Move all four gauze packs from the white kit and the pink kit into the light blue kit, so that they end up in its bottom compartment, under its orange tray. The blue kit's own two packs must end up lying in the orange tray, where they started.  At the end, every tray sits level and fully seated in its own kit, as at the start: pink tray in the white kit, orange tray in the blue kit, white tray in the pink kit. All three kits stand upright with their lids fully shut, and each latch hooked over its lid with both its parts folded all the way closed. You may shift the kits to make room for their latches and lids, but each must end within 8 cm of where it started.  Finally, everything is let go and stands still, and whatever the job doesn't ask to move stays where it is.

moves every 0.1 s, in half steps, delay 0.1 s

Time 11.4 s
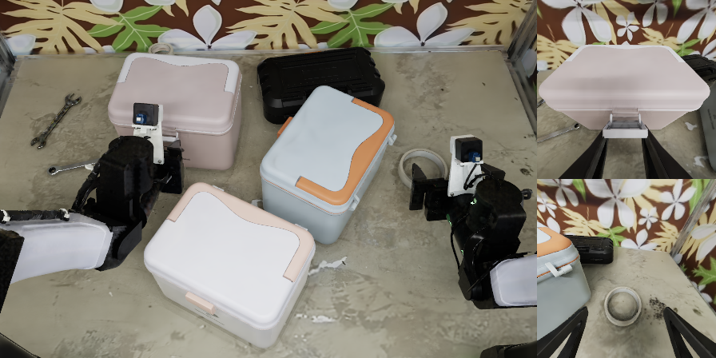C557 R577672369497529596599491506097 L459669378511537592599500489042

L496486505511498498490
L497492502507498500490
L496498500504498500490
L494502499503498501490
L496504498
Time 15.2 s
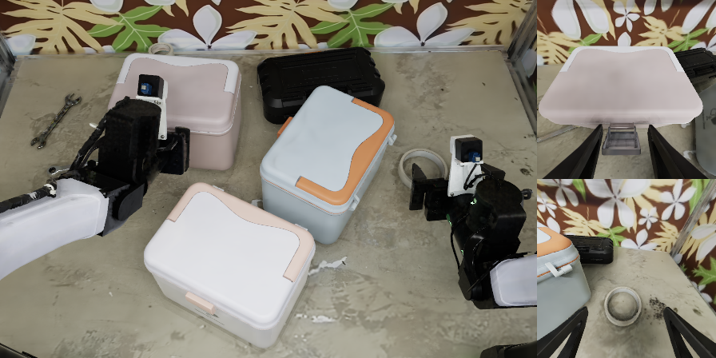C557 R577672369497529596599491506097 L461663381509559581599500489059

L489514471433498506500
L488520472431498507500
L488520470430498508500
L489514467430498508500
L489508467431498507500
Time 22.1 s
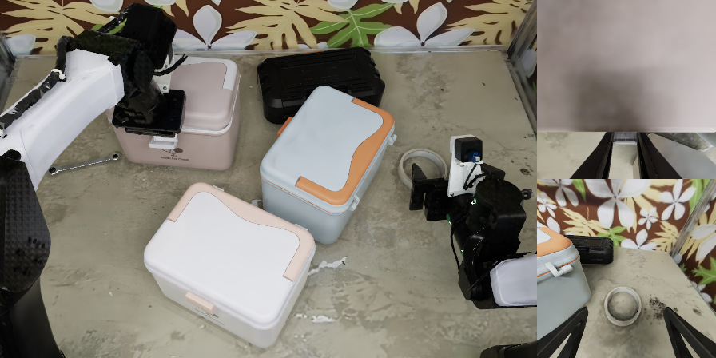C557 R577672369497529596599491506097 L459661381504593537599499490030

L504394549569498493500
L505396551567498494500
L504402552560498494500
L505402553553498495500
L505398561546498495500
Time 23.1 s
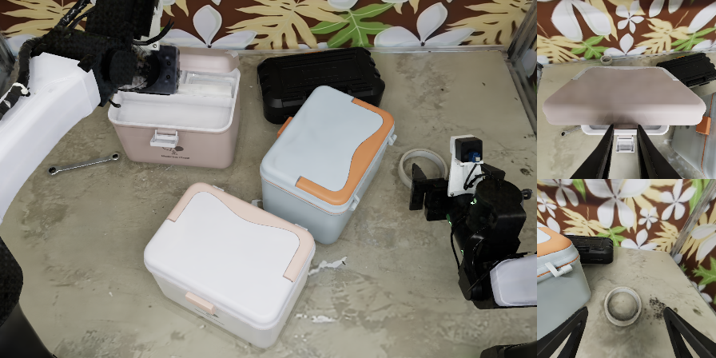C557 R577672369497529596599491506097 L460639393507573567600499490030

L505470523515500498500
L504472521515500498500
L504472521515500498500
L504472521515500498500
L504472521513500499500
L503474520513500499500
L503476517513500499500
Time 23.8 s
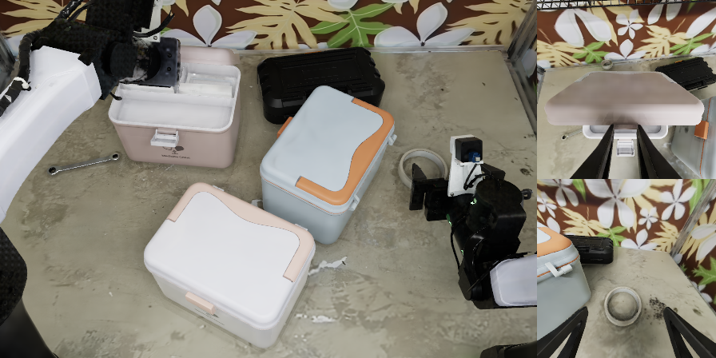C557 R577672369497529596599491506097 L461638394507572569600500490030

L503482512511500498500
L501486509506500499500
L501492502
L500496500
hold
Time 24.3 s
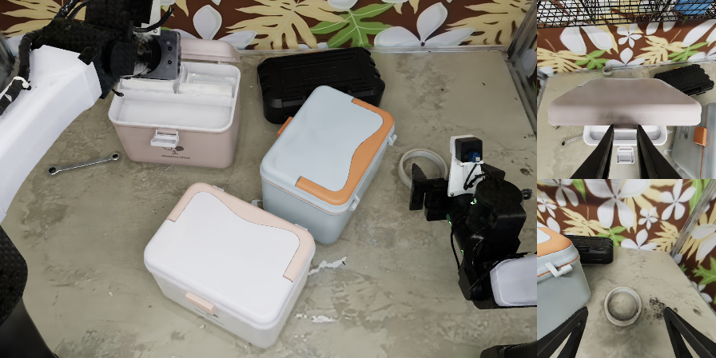C557 R577672369497529596599491506097 L461635396507569572600499490031

L500500496
L501500494
L501502494
L501502494
L501502494
L501502494
L501502494
L500504496
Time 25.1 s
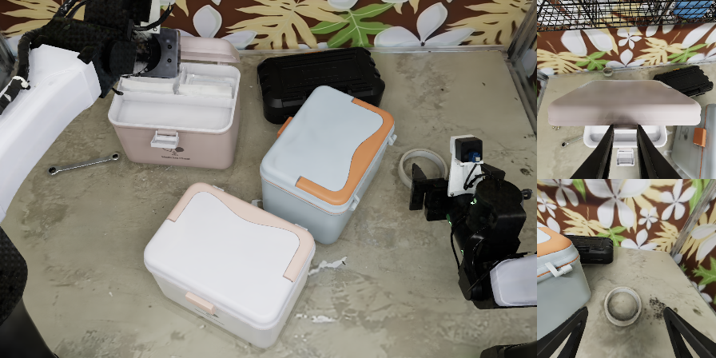C557 R577672369497529596599491506097 L461635396507569572600499490030

L500504496
L502494511
L503486524
L505480539
L505480546
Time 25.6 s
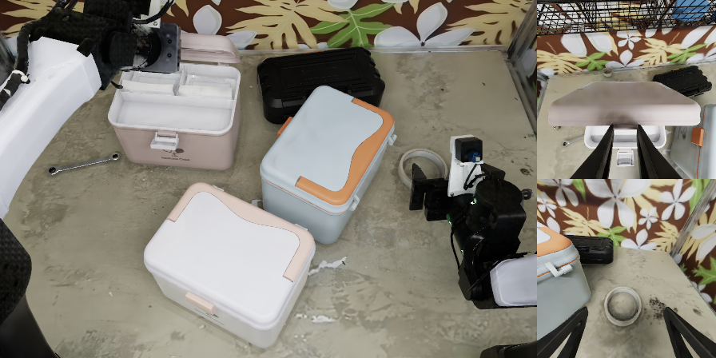C557 R577672369497529596599491506097 L461632399508569572600499490031

L503482547
L503480547
L502490534
L501492532
L500494531
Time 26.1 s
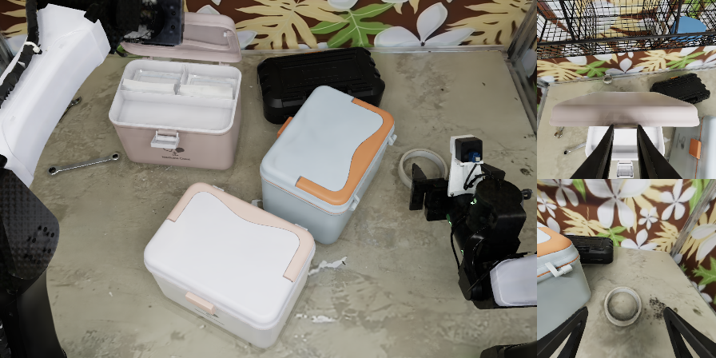C557 R577672369497529596599491506097 L462629406508570571599499490030

L500492535
L501496528
L500498526
L500498526
L501498528
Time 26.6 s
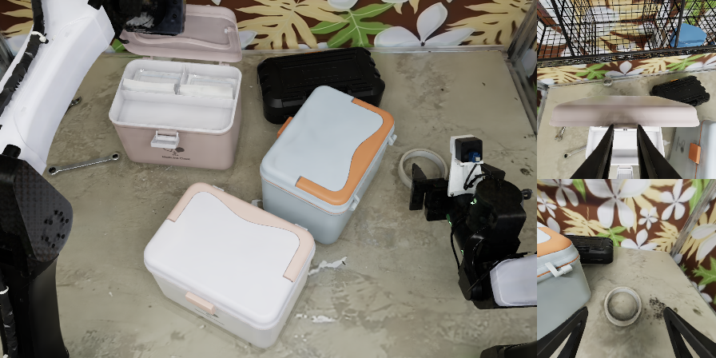C557 R577672369497529596599491506097 L463627410508570571599499490030

L499498529
L501498528
L500498526
L498500520
L498502515
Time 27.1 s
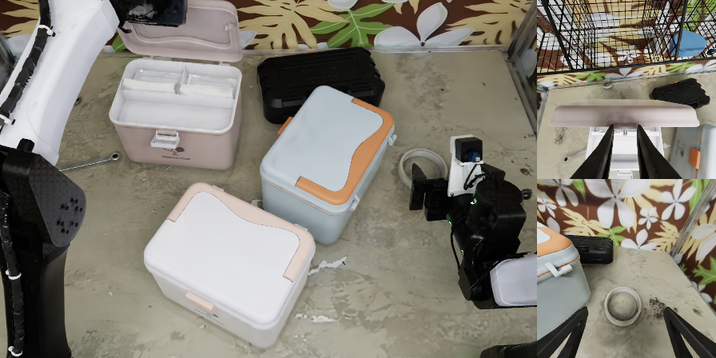C557 R577672369497529596599491506097 L463626413508570571599499489030

L498502513
L498502513
L498502513
L497502511
L499502510
L499502510
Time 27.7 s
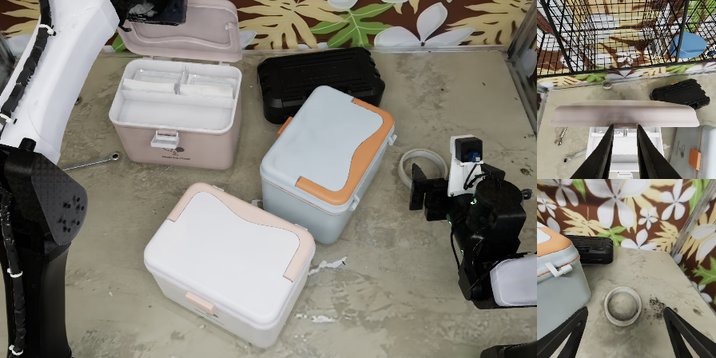C557 R577672369497529596599491506097 L463626413508570571599499489030

L498504508
L500502507
L499504506
L499504503
L498504501
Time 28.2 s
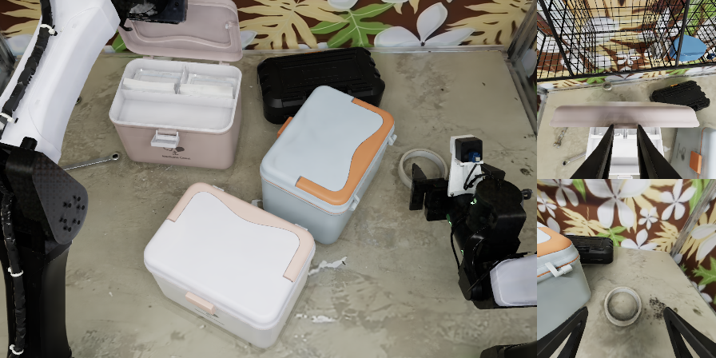C557 R577672369497529596599491506097 L463626415508569572599499490030

L497504499
L499504498
L499504498
L499504498
L499504498
L499504498
L499504498
L498504497
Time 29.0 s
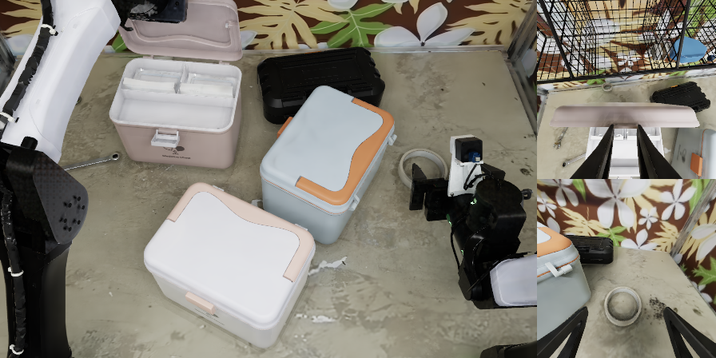C557 R577672369497529596599491506097 L463626415508569572599499490030

L498504497
R500500500500500500460 L500504496498500501530
R500500500500500500460 L500504496498500501530
R500500500500500500460 L500508493496500500518
R500500500500500500460 L501512486491502501500
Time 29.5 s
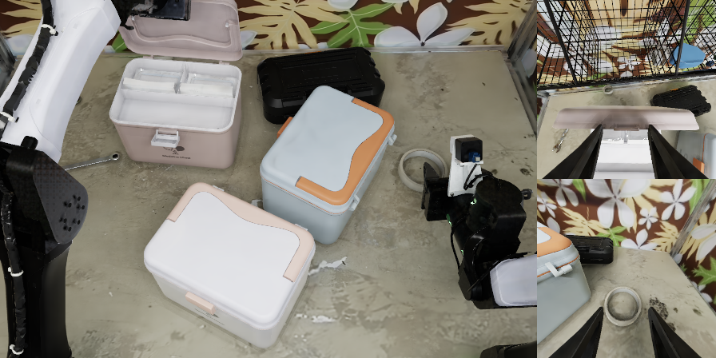C557 R577672369497529596599491506048 L463625417507566574600499491059

R500500500500500500460 L501512486491502501500
R500500500500500500471 L501512486493502500500
R500500500500500500487 L503508489496502500500
L502506492
L503494493
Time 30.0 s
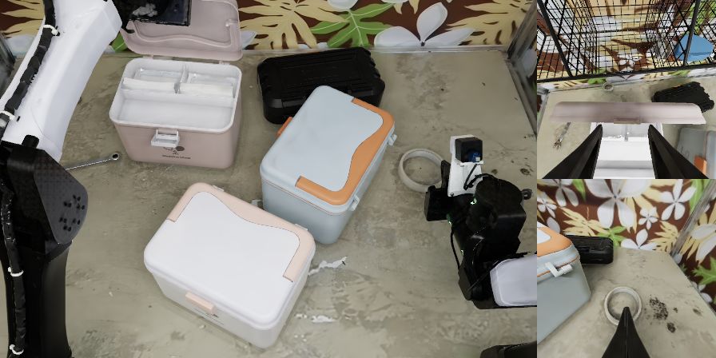C557 R577672369497529596599491506000 L463628415507569572600500491059

L502488496
L502486496
L502488496
L501488497
L501490497
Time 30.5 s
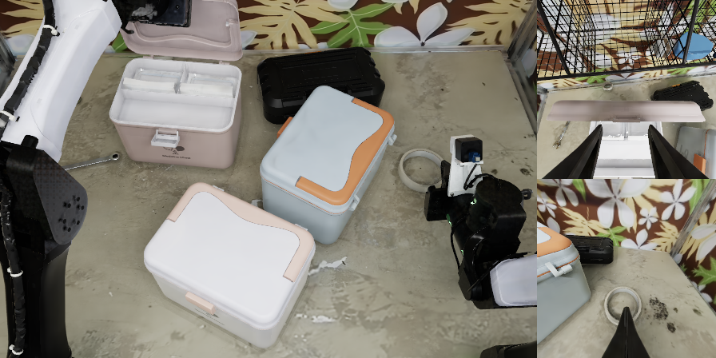C557 R577672369497529596599491506000 L463627415508569572600499490059

R478508506493486500500
R458516512487472501500
R442520517481458500500
R434524519478450499500
R431532514473446498500
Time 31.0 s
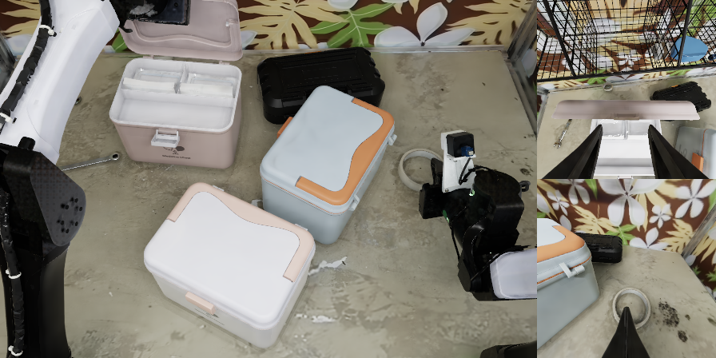C557 R571673372483534593598493520000 L463626415508569572600499490059

R434538508470446497500
R439538500470444497500
R441538496468444498500
R447536495471448499500
R450532495474454500500
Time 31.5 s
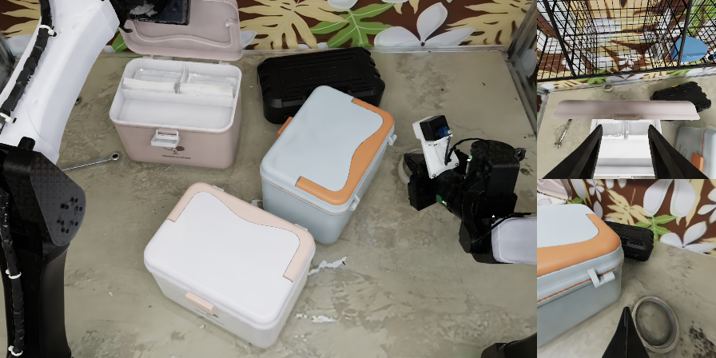C557 R561676376458546578587497549000 L463626415508569572600499490059

R455528495481468500500 L498484489
R457522498487478501500 L497466476
R461516505491488501500 L501466464497514502500
R460508515496490500500 L506464456497530502500
R464502522497494499500 L514472454495542503500
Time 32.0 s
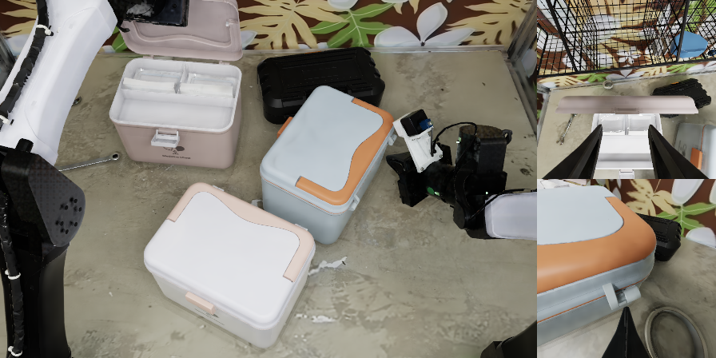C557 R555680377449552569580500560000 L463625411510570570599501485059

R470500528 L517484455493550504500
R468500529 L517506459491554505500
R467502527 L520522460490556506500
R465502527 L524526459489558505500
R465502527 L527520460490558504500
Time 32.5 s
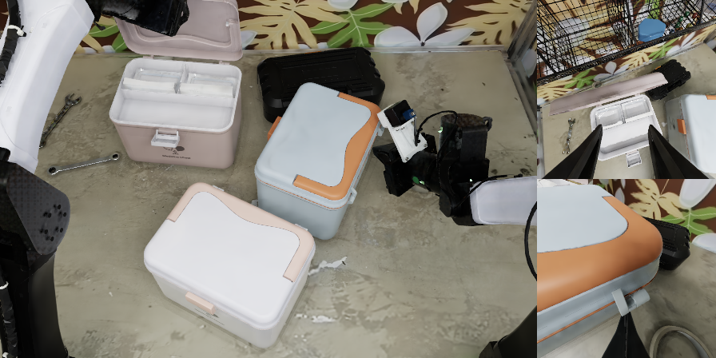C557 R550680382449552568579499561000 L466624404528574562590502456059

R465502527 L527518460494558501500
R465500527 L526520463496558500500
R464502525 L527526464497558499500
R462500526 L527534464494560499500
R461500524 L529544463494560499500
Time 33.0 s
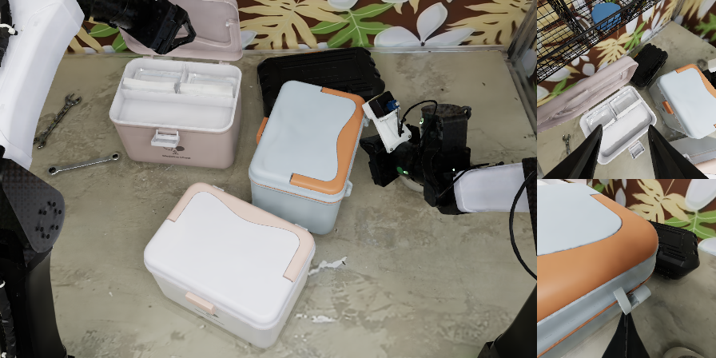C557 R544680387449552568579499561000 L470627398546575548570503429059

R460500522 L528550466493560497500
R474494507 L532564471493560497500
R489488493 L534580472489560497500
R516480469494502501500 L534586475487554498500
R535468450493506500500 L531584474486550497500
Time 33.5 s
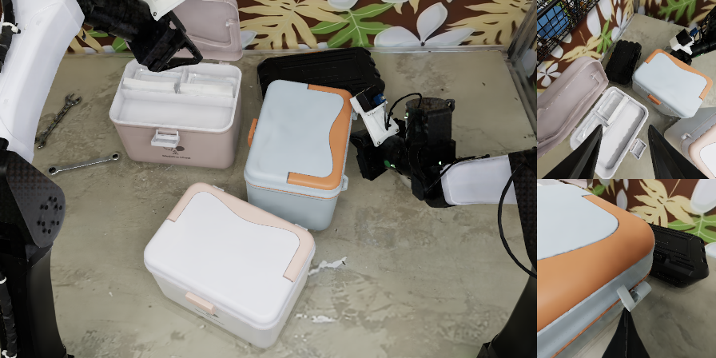C557 R541680388449553568580500561000 L474633393559575531542504409059

R549458439493508500500 L528572473490544495500
R559460440490512499500 L530566472490542495500
R563472438487514498500 L532568471490540495500
R563486431482514497500 L534574472488540496500
R547498443483510496500 L527564476488530496500
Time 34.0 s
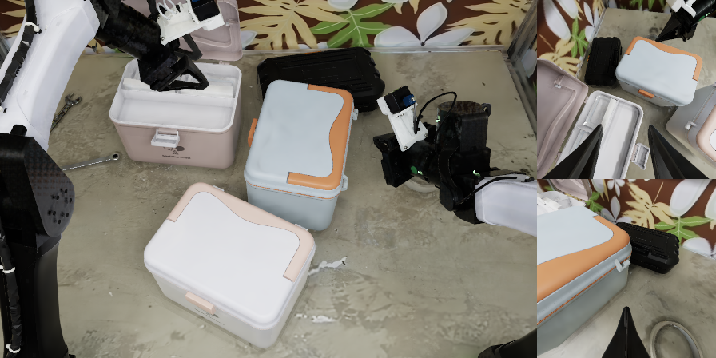C557 R552670378455554571584500554000 L478641390564575517520505402059

R549498442482510494500 L532566471486530497500
R554498439481510495500 L534566467485532495500
R565494430480514494500 L537572465483536496500
R549494442485510495500 L530568469483530496500
R544498438482508494500 L528564469483528496500
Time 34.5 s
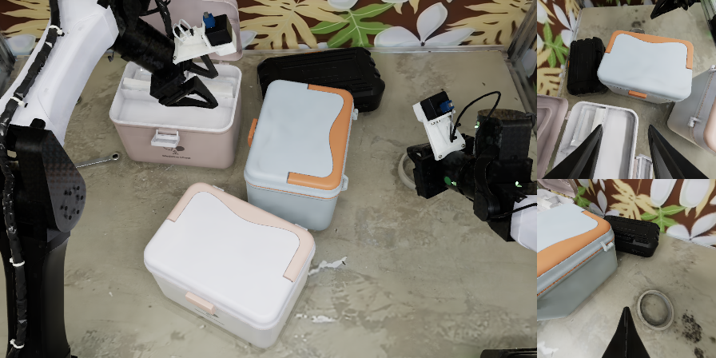C557 R563664369464558573590501545000 L483650386565576504501504400059

R548506433480508494500 L527552467486526497500
R560500425478510495500 L532552464485528495500
R543500436483506496500 L529550468485522495500
R538498436482504497500 L519542474483514496500
R537498437482504497500 L512532481483508496500
